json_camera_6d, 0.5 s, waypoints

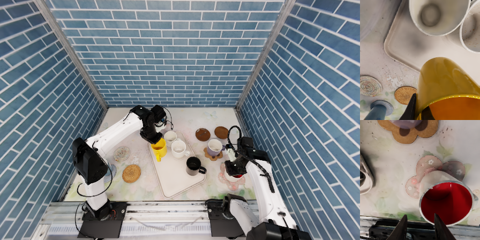R 268 265 670, -3 54 84, 99 -10 10, 34. L -147 124 717, 0 61 79, 84 43 -34, 7. Camera 801, 1 -64 -77
{"right": {"position": [0.268, 0.265, 0.670], "rotation": [-0.135, -0.835, 0.534, 0.990, -0.100, 0.095], "gripper": 0.034}, "left": {"position": [-0.147, 0.124, 0.717], "rotation": [0.548, -0.663, 0.510, 0.836, 0.431, -0.339], "gripper": 0.007}}

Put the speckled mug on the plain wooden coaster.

{"right": {"position": [0.159, 0.201, 0.670], "rotation": [-0.019, -0.878, 0.479, 0.999, -0.003, 0.033], "gripper": 0.035}, "left": {"position": [-0.197, 0.168, 0.706], "rotation": [0.982, -0.188, -0.001, 0.146, 0.764, -0.628], "gripper": 0.000}}
